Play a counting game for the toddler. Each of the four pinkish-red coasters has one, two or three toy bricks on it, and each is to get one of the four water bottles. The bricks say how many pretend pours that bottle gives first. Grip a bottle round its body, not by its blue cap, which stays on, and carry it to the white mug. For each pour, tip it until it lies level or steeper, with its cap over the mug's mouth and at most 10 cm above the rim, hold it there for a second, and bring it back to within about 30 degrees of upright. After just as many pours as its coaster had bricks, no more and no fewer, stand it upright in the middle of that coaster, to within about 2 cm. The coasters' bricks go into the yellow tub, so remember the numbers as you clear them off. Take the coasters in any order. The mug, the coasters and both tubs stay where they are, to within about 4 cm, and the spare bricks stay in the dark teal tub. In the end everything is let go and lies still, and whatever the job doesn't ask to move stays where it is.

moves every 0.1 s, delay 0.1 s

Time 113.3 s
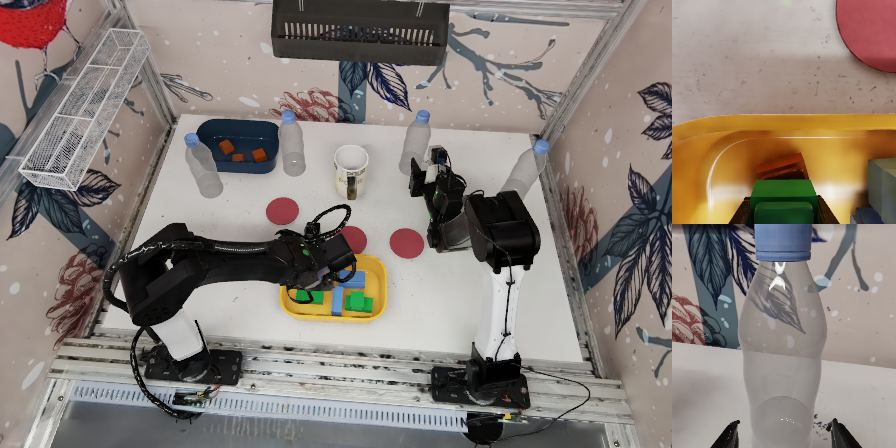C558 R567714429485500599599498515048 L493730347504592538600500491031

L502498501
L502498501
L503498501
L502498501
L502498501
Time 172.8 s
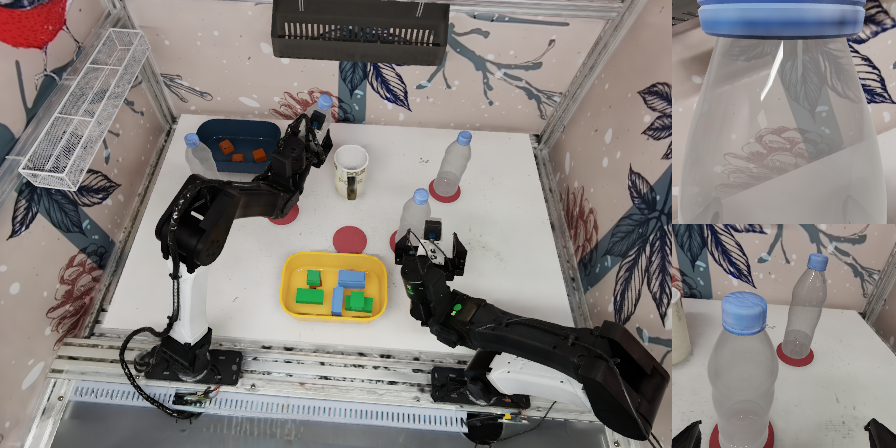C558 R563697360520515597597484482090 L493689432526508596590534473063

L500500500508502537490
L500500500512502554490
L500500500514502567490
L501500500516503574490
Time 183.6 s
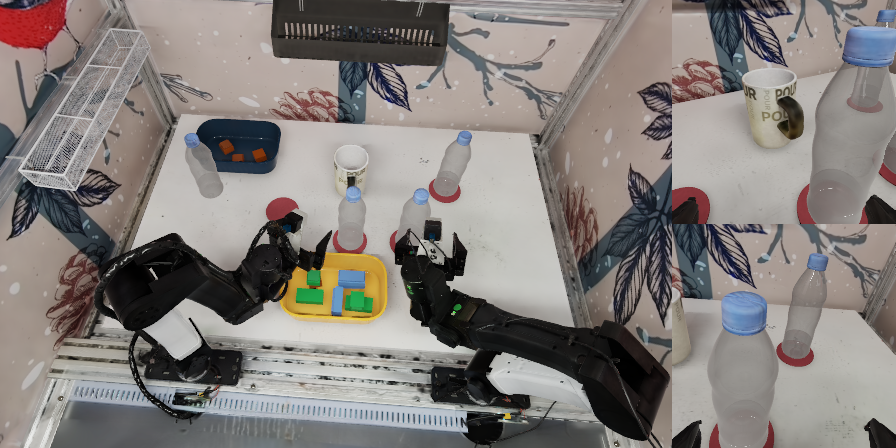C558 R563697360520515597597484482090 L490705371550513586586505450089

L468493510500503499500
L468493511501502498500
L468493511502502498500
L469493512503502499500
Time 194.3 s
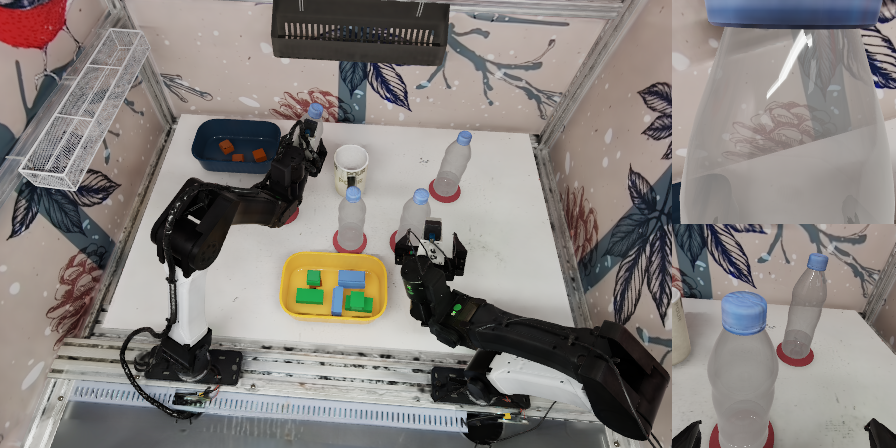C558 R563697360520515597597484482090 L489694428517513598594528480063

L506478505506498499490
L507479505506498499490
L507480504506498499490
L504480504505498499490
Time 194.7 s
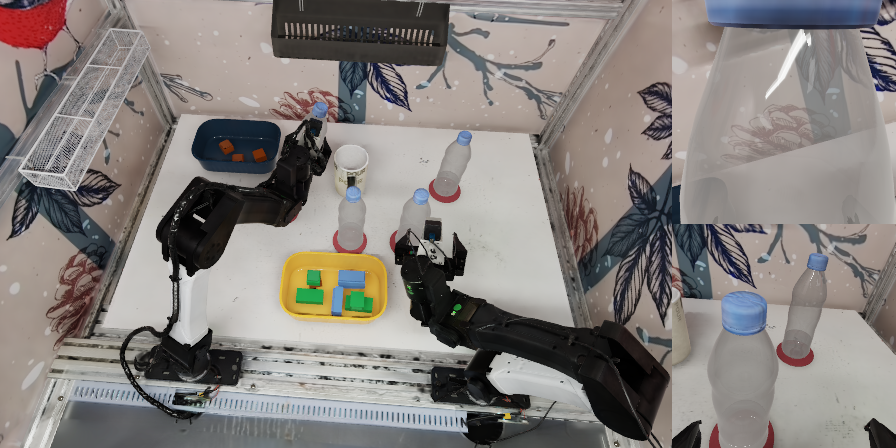C558 R563697360520515597597484482090 L491694428516512598594529481063

L501480503505498499490
L498479503505499498490
L498479503505499498490
L499479503505499498490
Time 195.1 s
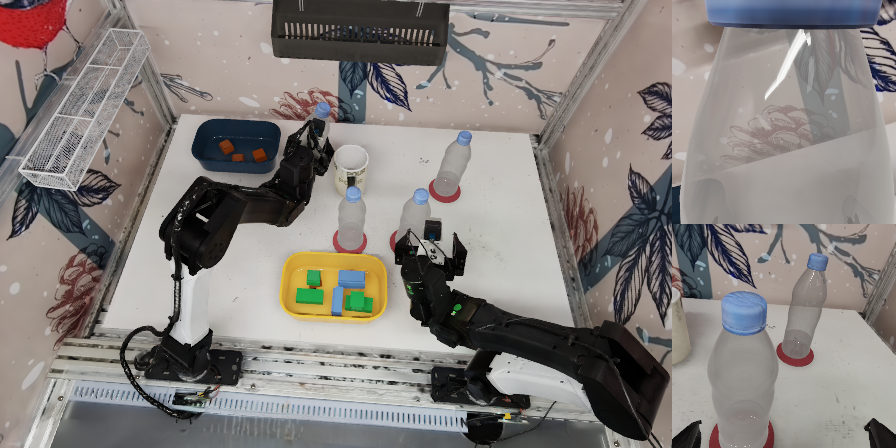C558 R563697360520515597597484482090 L492694429515512598594530482063

L500479502505499498490
L499481502505499499490
L498485501504499499490
L499488500503500499490
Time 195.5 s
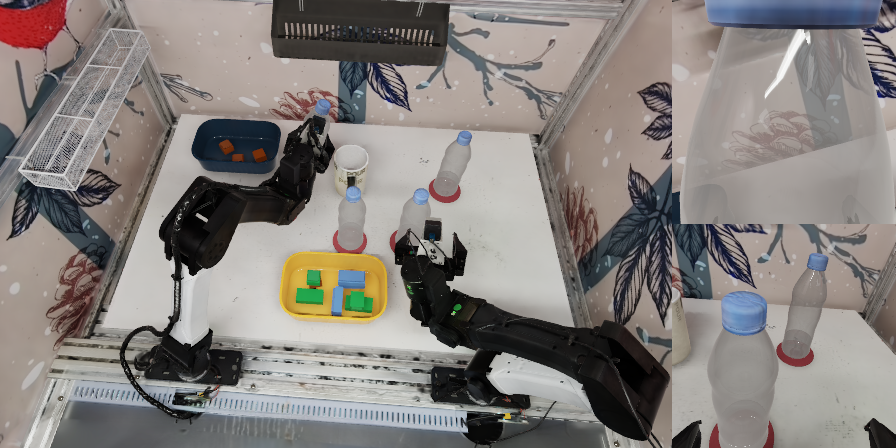C558 R563697360520515597597484482090 L492692429515511598594530483063

L499488499503500498490
L500488499503500498490
L500489499503500498490
L500490499
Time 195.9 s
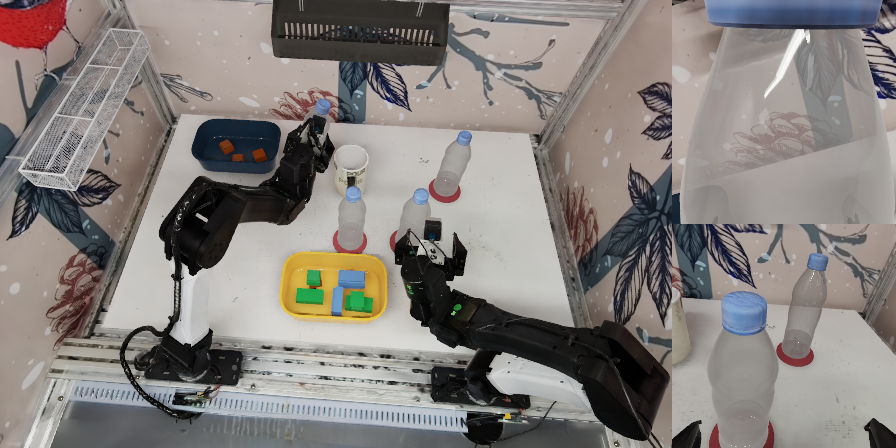C558 R563697360520515597597484482090 L492692429515510598594530483063

L499491500
L499493500
L499494499
L500496499
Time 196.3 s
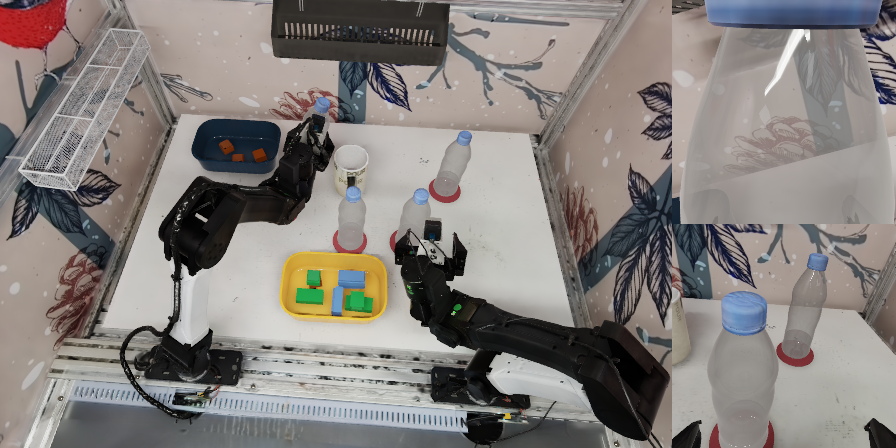C558 R563697360520515597597484482090 L492690429515508599594529484063

hold
hold
L500503500
L500503500
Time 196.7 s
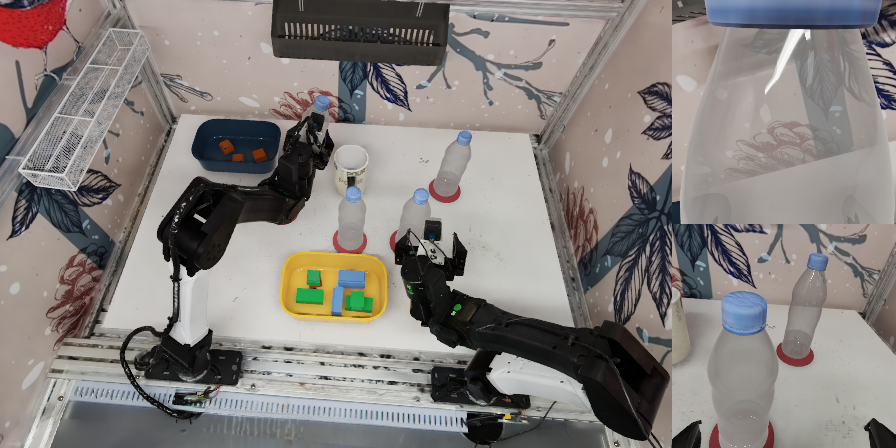C558 R563697360520515597597484482090 L492689429515507599594529484063

L501503500
L501503500
L500503500
L500503500
L500503500500501512490
L500503500501501523490
L500503500503502543490
L501503500504502558490
L501503500505503569490
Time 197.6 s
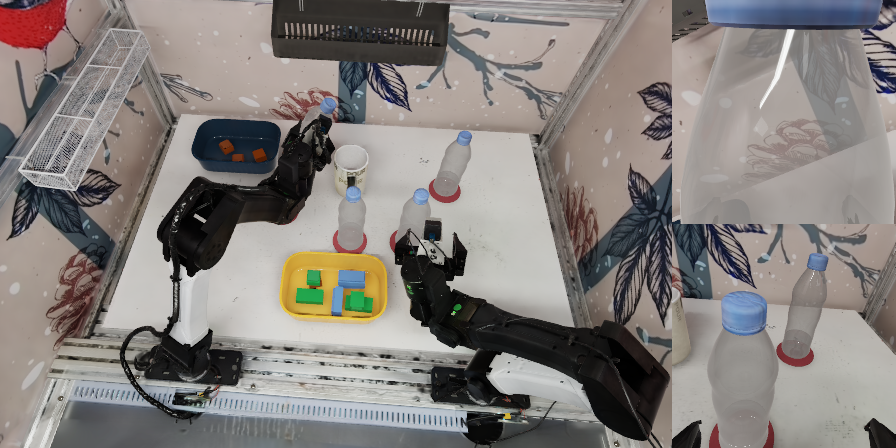C558 R563697360520515597597484482090 L491689429514508599581556484063

L501503500506503575490
L501503500506503577490
L501503500506503577490
L501503500505502566490
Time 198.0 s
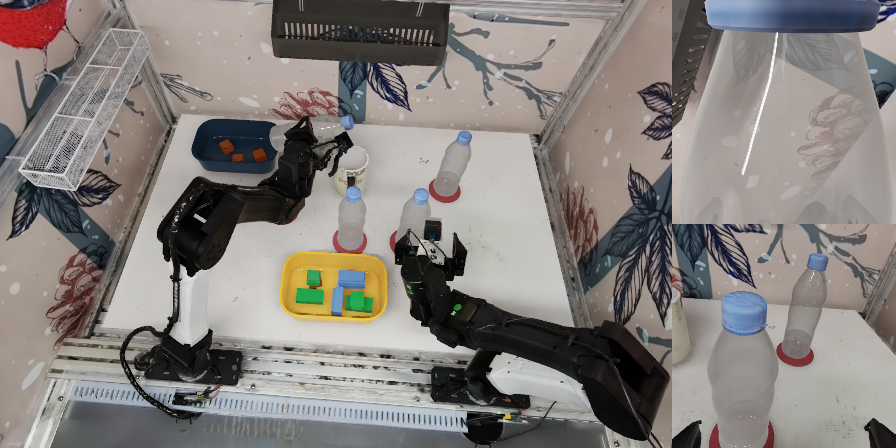C558 R563697360520515597597484482090 L491688429512508599524597490063

L501503500504502556490
L501502500502501537490
L500502500501501522490
L500503501500500511490
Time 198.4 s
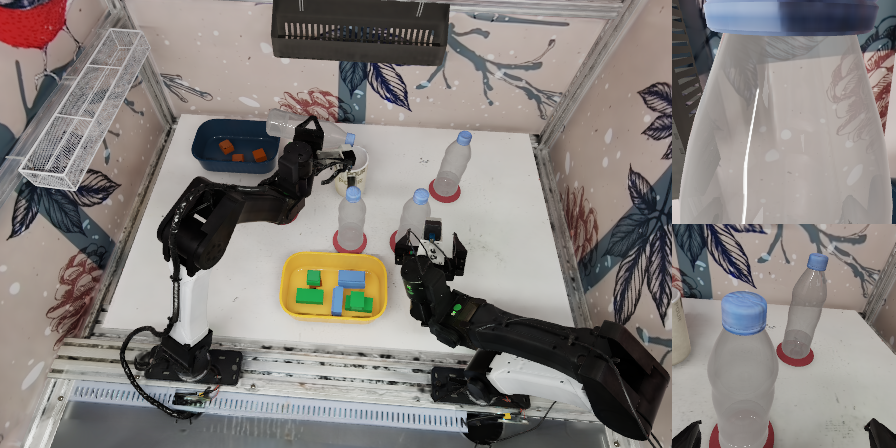C558 R563697360520515597597484482090 L491687429511507599481598495063

L500503501499500506490
L500503500499500503490
L500502500
L500502500
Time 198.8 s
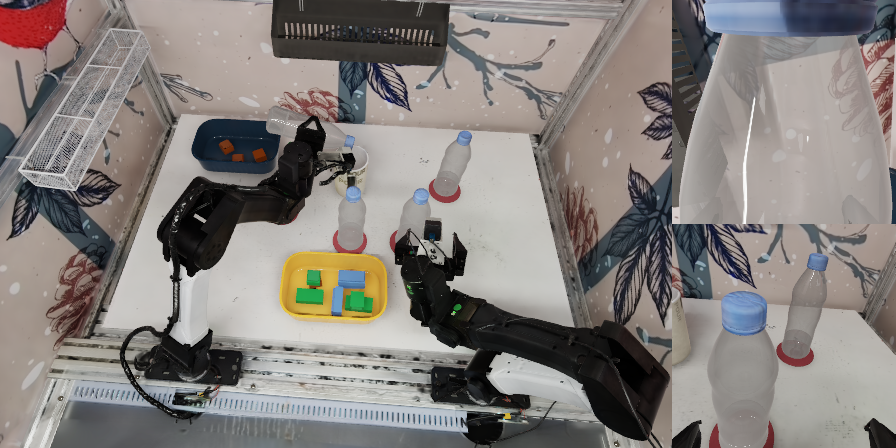C558 R563697360520515597597484482090 L491687429511507599477597496063

L500503500
L500502501
hold
hold
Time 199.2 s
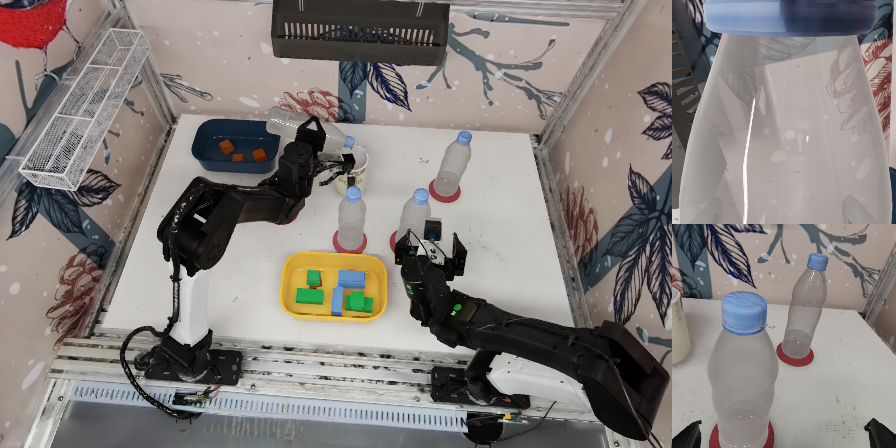C558 R563697360520515597597484482090 L491687430511508599476597495063

hold
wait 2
L500501500499500489490
L500501500498499477490
L500501500496499458490
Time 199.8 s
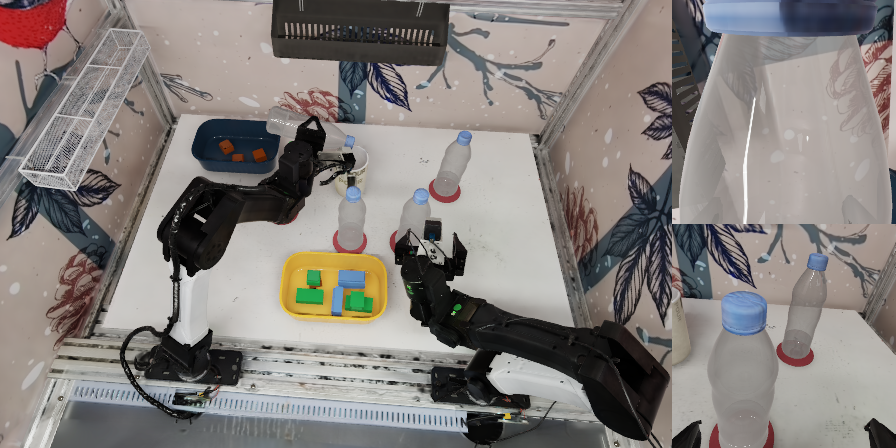C558 R563697360520515597597484482090 L491687430511508599482598494063

L500501500495498442490
L501501499494498431490
L501501499493498424490
L501501499493498423490
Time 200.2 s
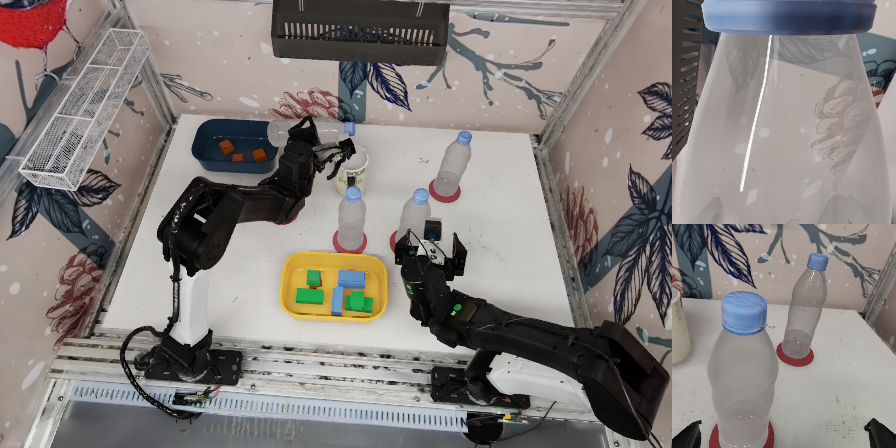C558 R563697360520515597597484482090 L491688430512509599539591487063

L500501500493497423490
L501501499494498435490
L501501499495498447490
L500501499497499464490
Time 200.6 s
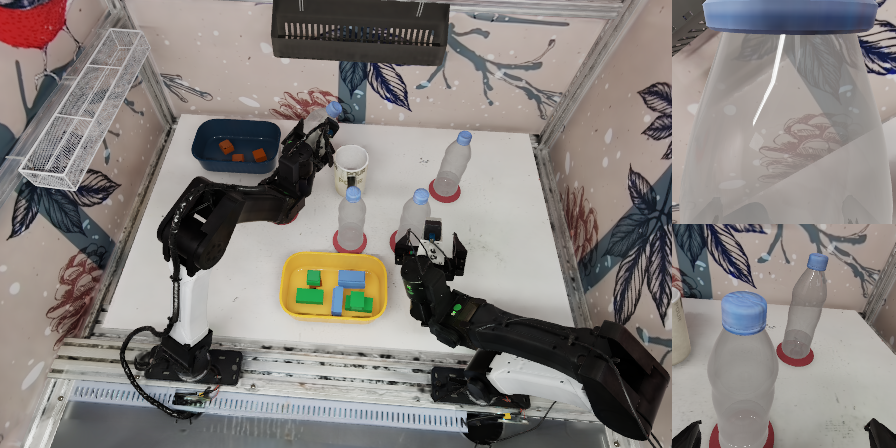C558 R563697360520515597597484482090 L492689429514508599586548484063

L500501500498499477490
L499502500500500498490
L500502500501501515490
L500502500503502538490
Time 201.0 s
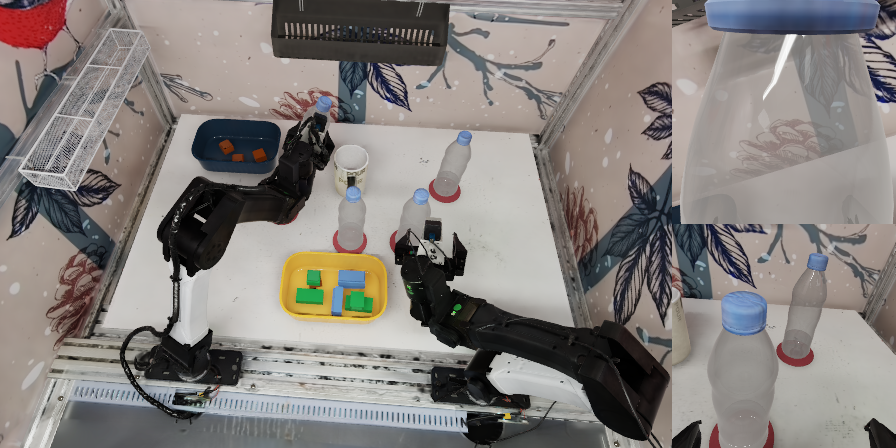C558 R563697360520515597597484482090 L492689429514508599592537484063

L500501499505502556490
L501501499506503569490
L500501499507503576490
L500501500507503577490
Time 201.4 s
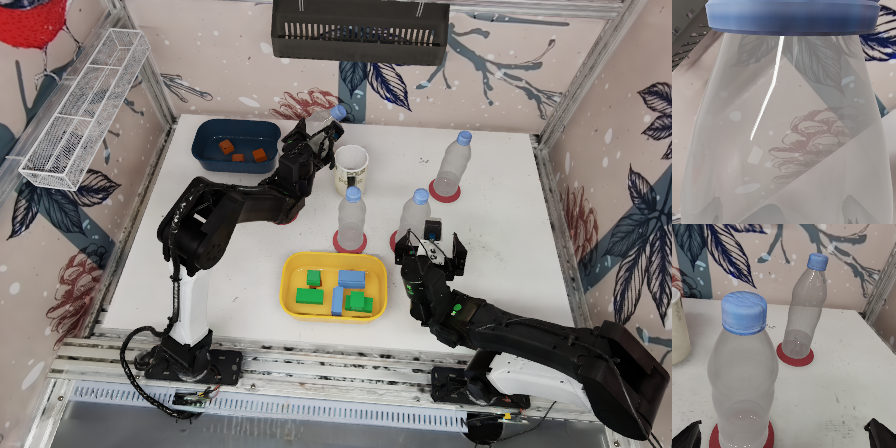C558 R563697360520515597597484482090 L491689429513509599557581485063

L500501500507503577490
L500501499506503566490
L500501500505502556490
L500501500503502537490
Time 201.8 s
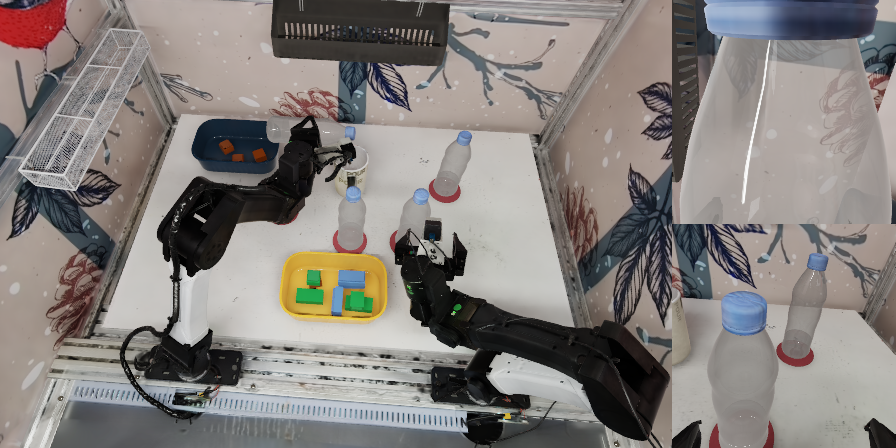C558 R563697360520515597597484482090 L491688430511508599495600492063

L501501499502501523490
L501501500501501512490
L501501500501501506490
L500501500500500504490
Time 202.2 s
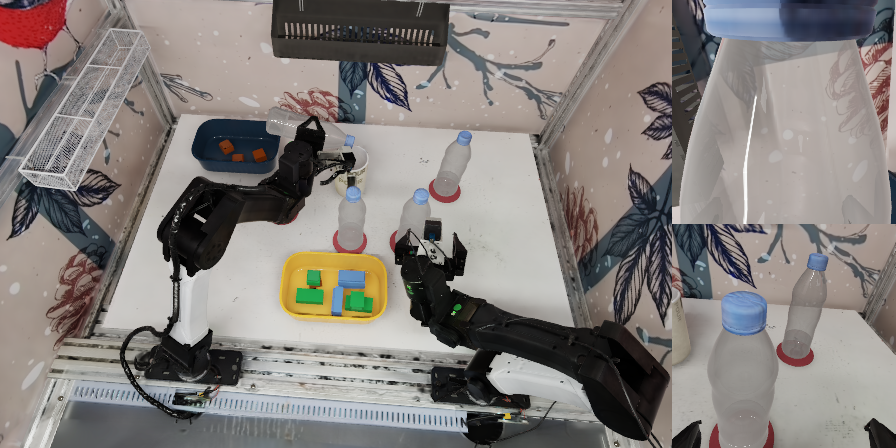C558 R563697360520515597597484482090 L491687430511508599478597495063

hold
hold
hold
hold
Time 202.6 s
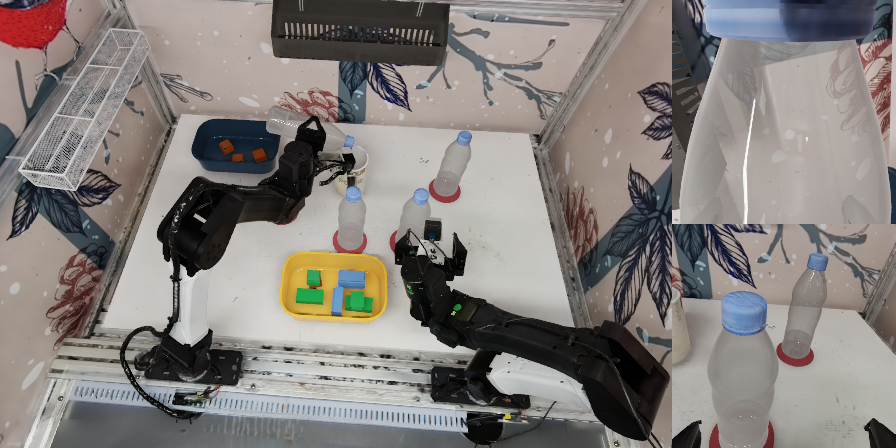C558 R563697360520515597597484482090 L491687430511508599476597495063

hold
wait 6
L500500500499500488490
L500500500498499477490
L500500500497499457490
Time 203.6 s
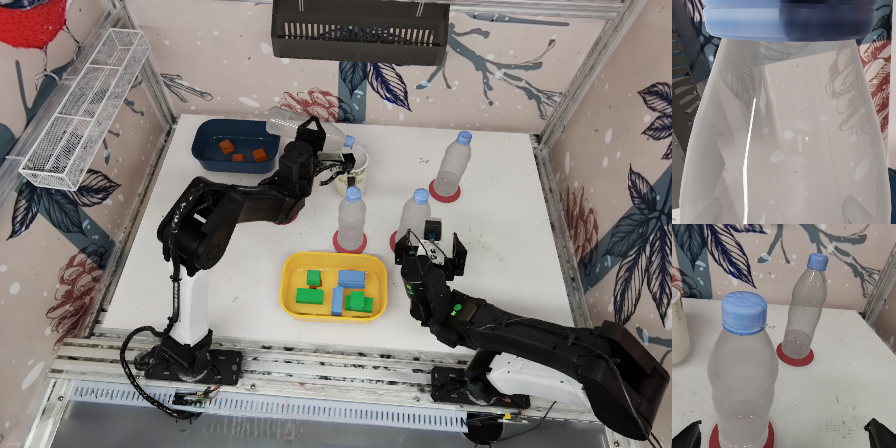C558 R563697360520515597597484482090 L491688430511508599482598494063

L500500500495498442490
L500500500494498430490
L500500500494497424490
L500500500493497422490
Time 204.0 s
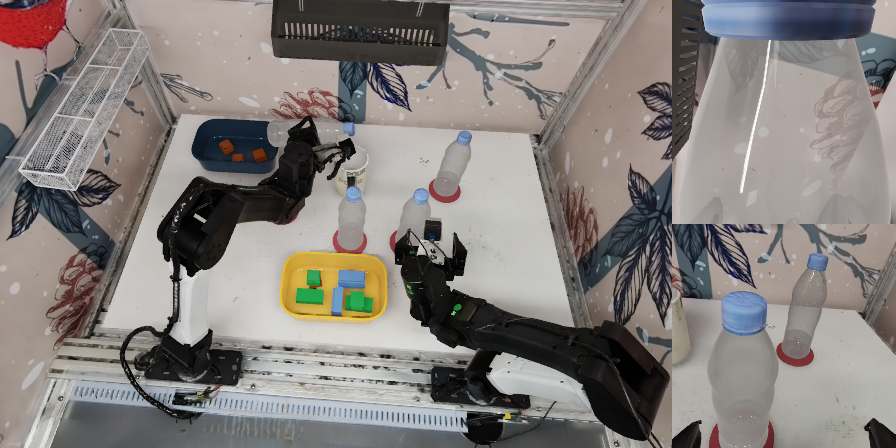C558 R563697360520515597597484482090 L491688430512509599539591487063

L500500500493497422490
L500500500495498435490
L500500500496498447490
L500500500497499464490
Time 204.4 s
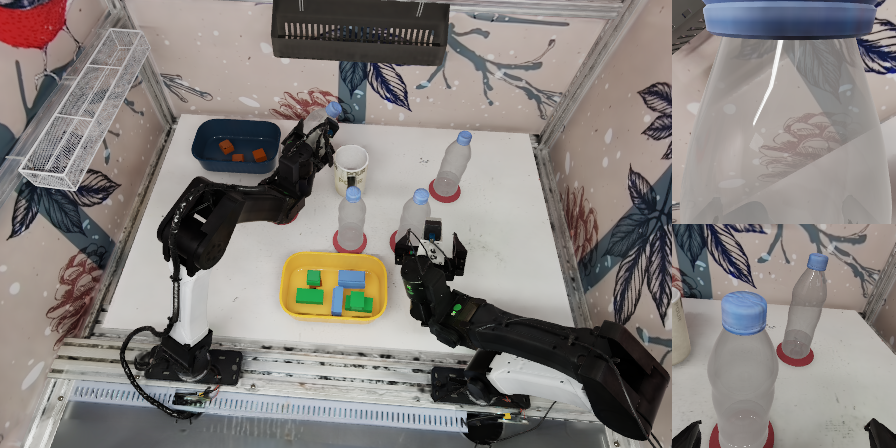C558 R563697360520515597597484482090 L492689429514509599586548484063

L500500500498500477490
L500500500500500498490
L500500499502501515490
L501500499504502538490
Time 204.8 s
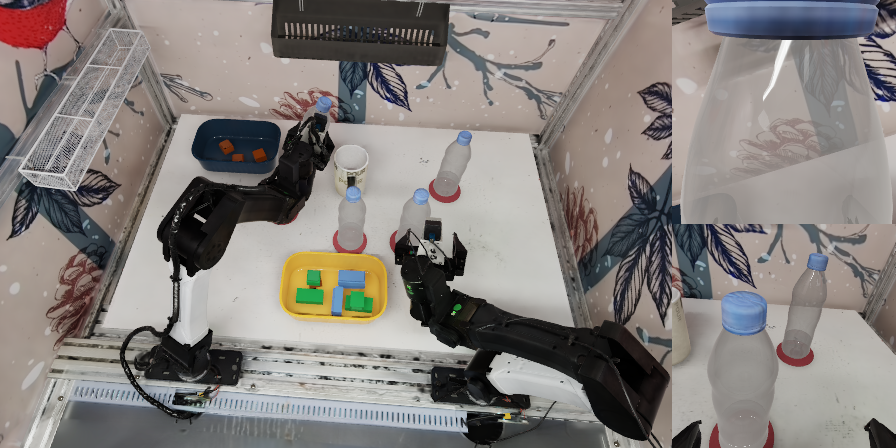C558 R563697360520515597597484482090 L492689429514508599591537484063

L500500500505503555490
L500500500506503568490
L500500500507503575490
L500500500507503577490
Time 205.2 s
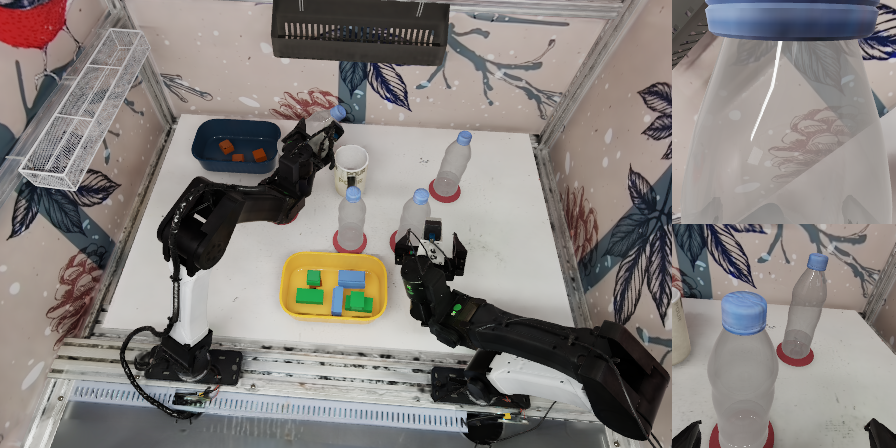C558 R563697360520515597597484482090 L491689429513509599557581485063

L500500500507503577490
L500500500506503566490
L500500500505502556490
L500500500504502537490
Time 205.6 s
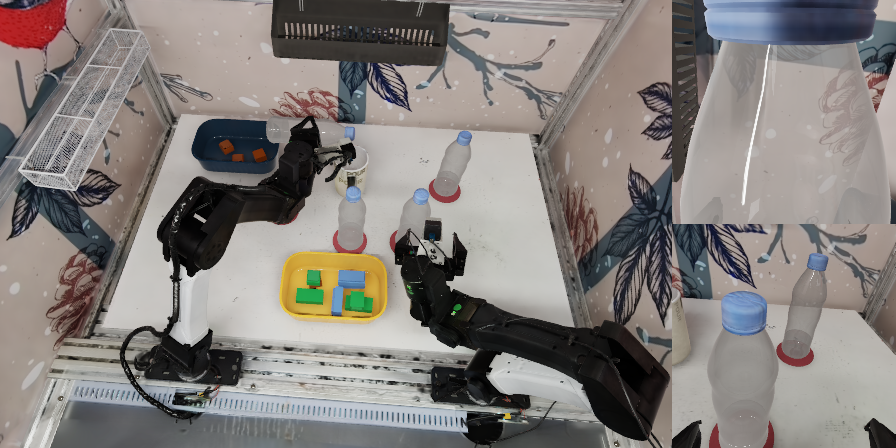C558 R563697360520515597597484482090 L491688430511509599495600492063

L500500500502501522490
L500500500501501512490
L500500500501501506490
L500500500501500504490
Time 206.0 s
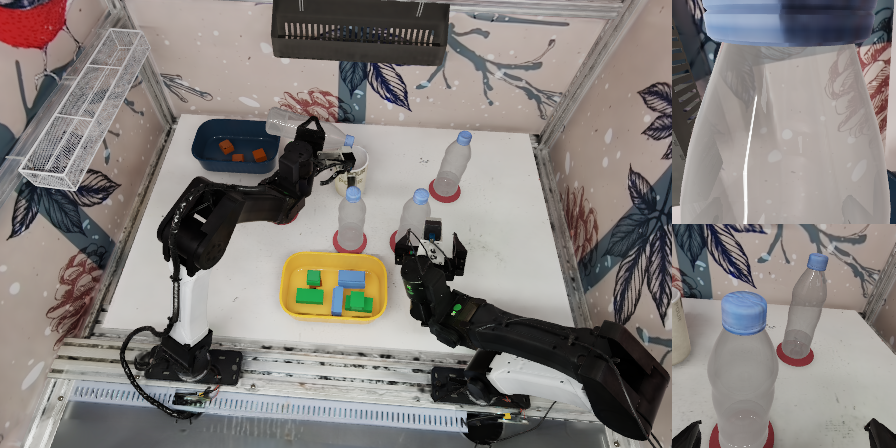C558 R563697360520515597597484482090 L491688430511508599478597494063

hold
hold
hold
hold
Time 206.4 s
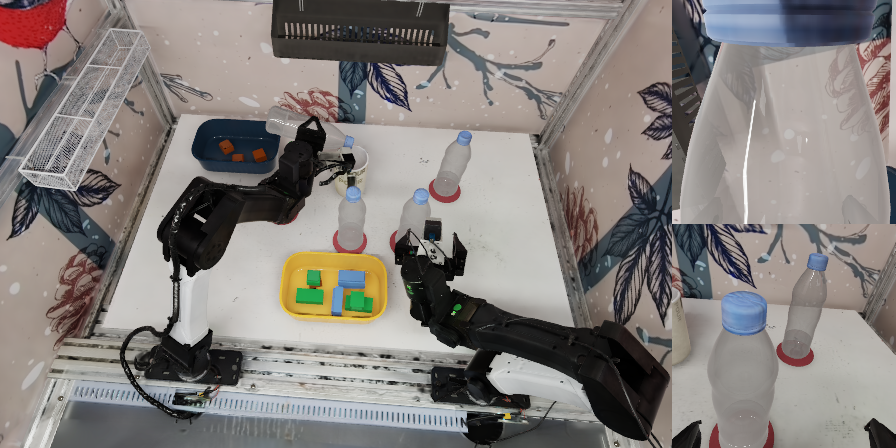C558 R563697360520515597597484482090 L491688430511508599475597495063

hold
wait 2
L500500500499500488490
L500500500498499477490
L500500500496499457490
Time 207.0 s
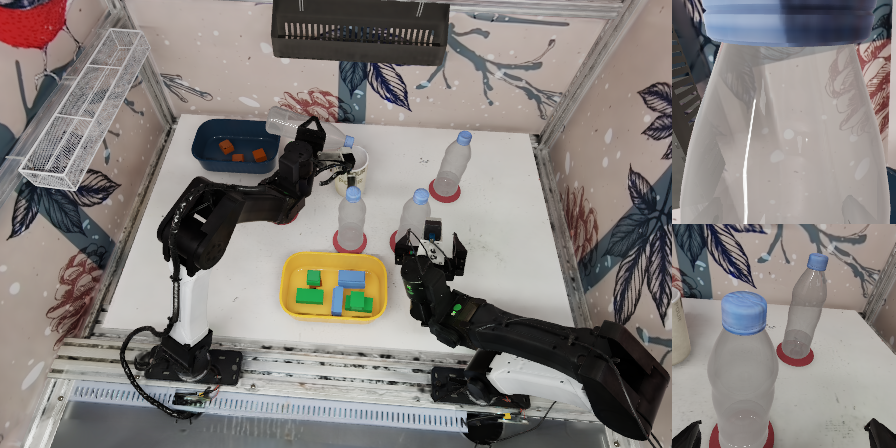C558 R563697360520515597597484482090 L491688430511508599481598494063

L500500500495498441490
L500500500494498430490
L500500500494498423490
L500500500493497422490
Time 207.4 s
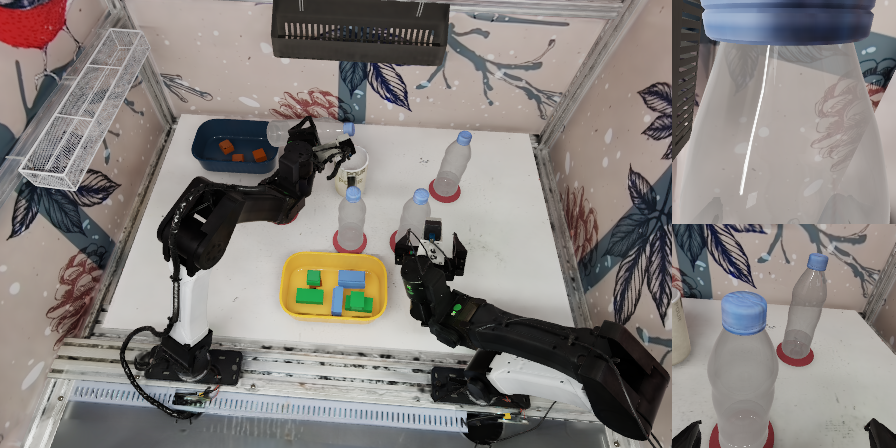C558 R563697360520515597597484482090 L491688430512509599538592487063

L501500499493498422490
L501501499494498433490
L500501500495498443490
L489501491499495458490
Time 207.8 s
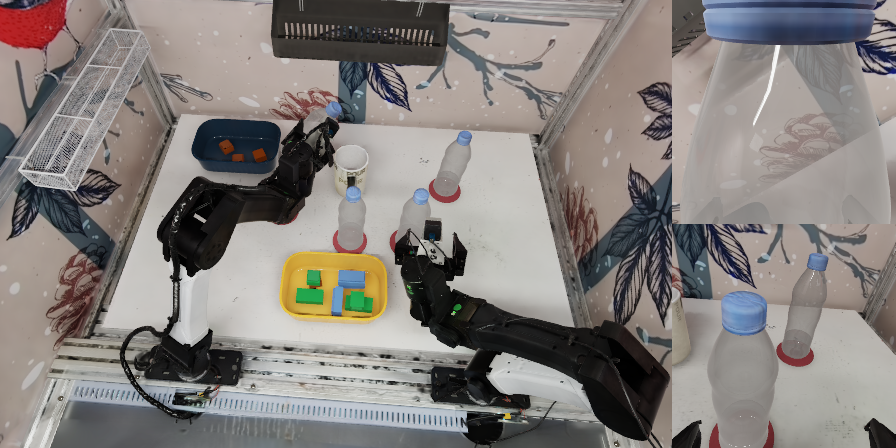C558 R563697360520515597597484482090 L492689429514508599586548484063

L478501483502491470490
L470508473502489478490
L468509466501488482490
L471503468503490484490
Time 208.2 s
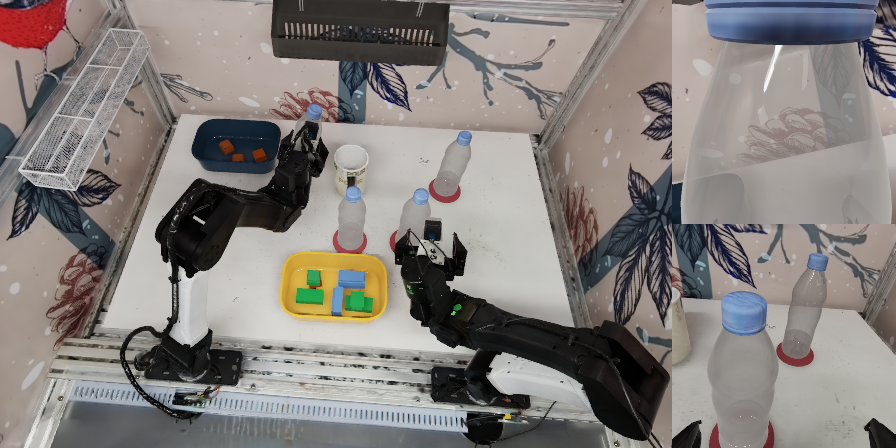C558 R563697360520515597597484482090 L485694424506508599596526492063

L472501468504490485490
L471505467503490486490
L470512465502490486490
L478508474502493490490
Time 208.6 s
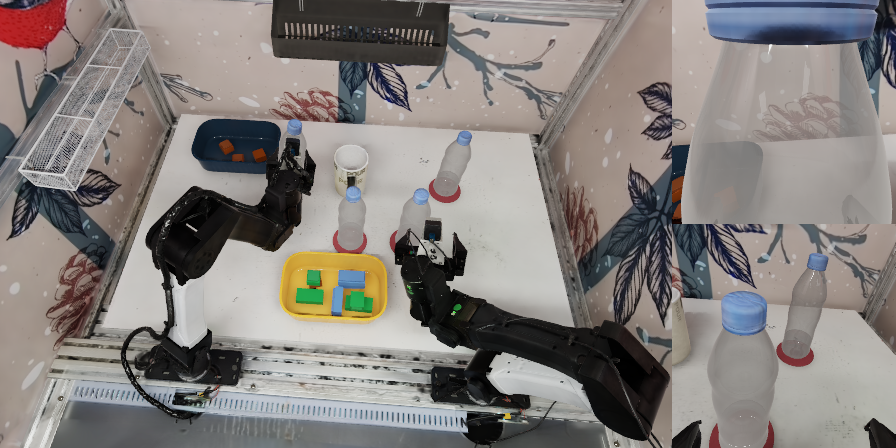C558 R563697360520515597597484482090 L477697414498507600599514501063

L480512477502494490490
L482515479502494491490
L481521477501495492490
L487517483500496494490
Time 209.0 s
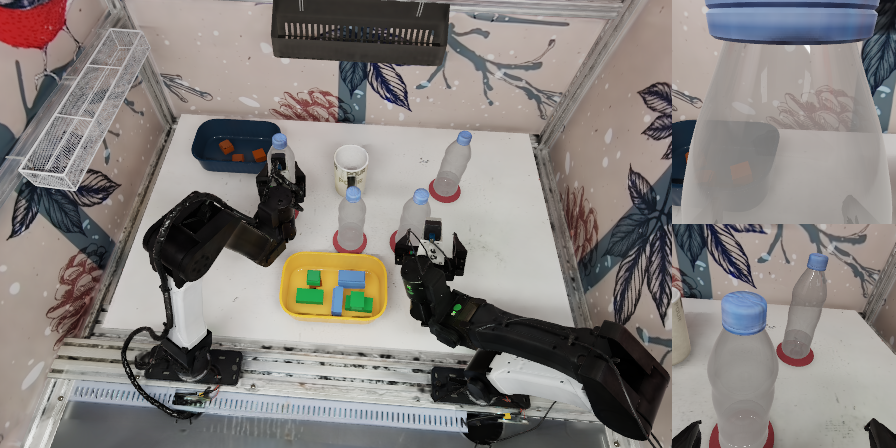C558 R563697360520515597597484482090 L472701408493505600600506507063

L491520490499498497490
L495524494
L497531494496499501490
L497534494494499502490
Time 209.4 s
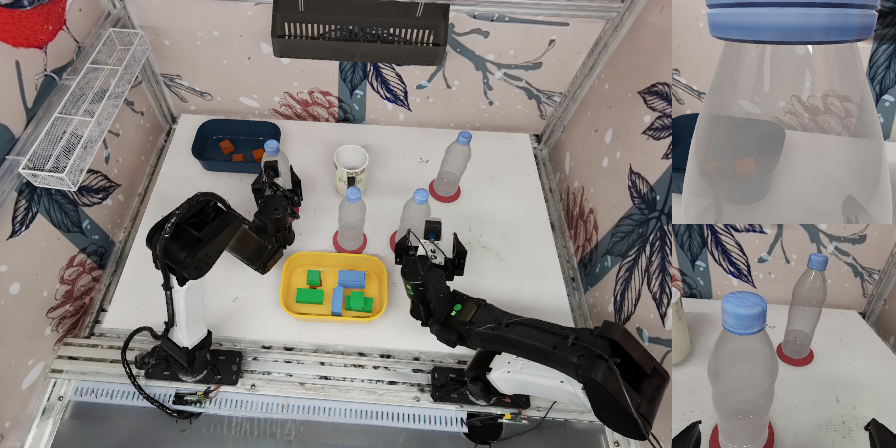C558 R563697360520515597597484482090 L470703407491503600600501509063

L497529494495500502490
L496525494495500502490
L496524494495500502490
L497525495495500502490
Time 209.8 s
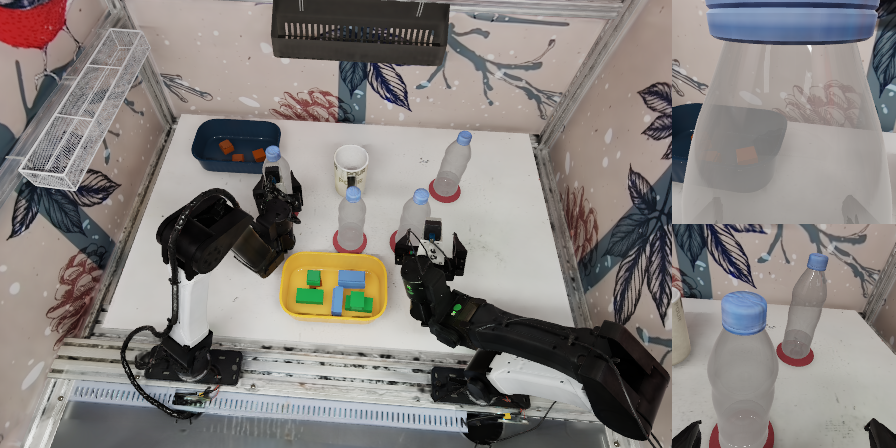C558 R563697360520515597597484482090 L470706406491504599600501509063

L497527495495500502490
L497526495495500503490
L496522495495500503490
L496518495496500502490
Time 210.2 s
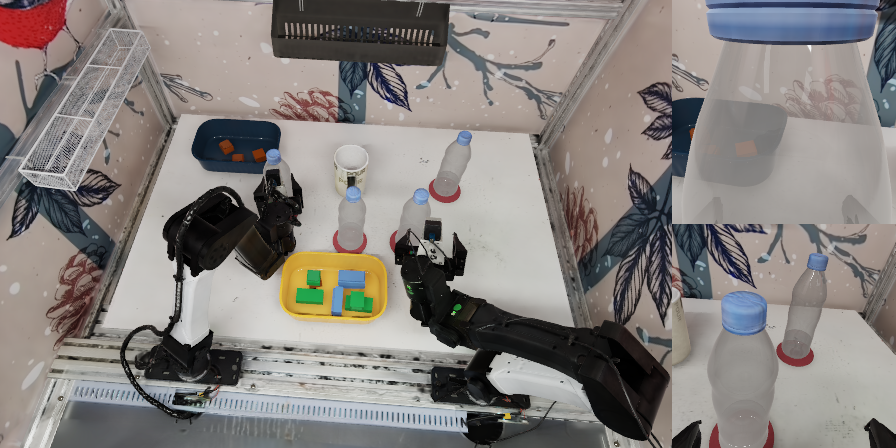C558 R563697360520515597597484482090 L470709406491504599600501509063

L496517495496500502490
L497518494495500503490
L497519494495500503490
L497517495495500503490
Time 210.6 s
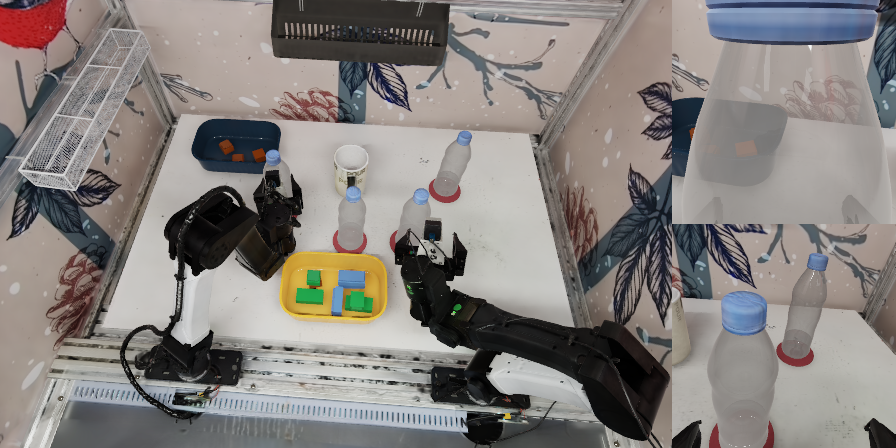C558 R563697360520515597597484482090 L470711406491505599600502509063

L498511497497500502490
L499504499
L499505499
L499505499
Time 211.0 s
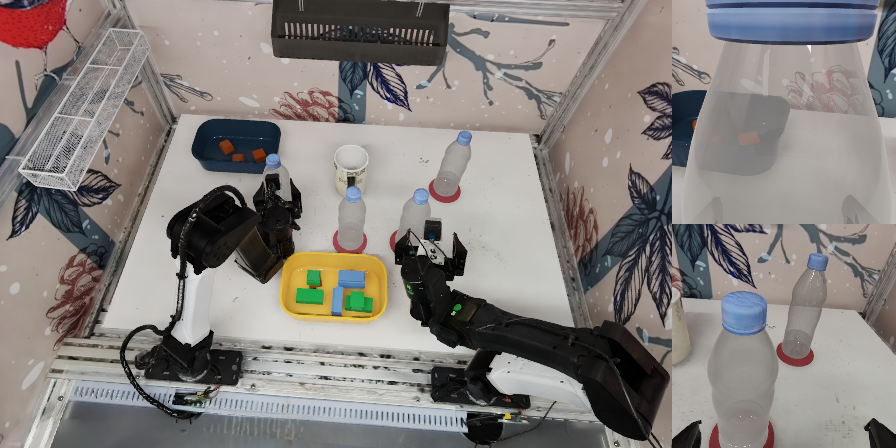C558 R563697360520515597597484482090 L470712405491506599600502509063

L500504499
L500504500
L500504500
L500504500
L500504500
L500504500
L500504500
L500504500
L500504500
L500504500
L500504500
L500504500
L500504500
L500504500
L500504500
L500503500498500501529
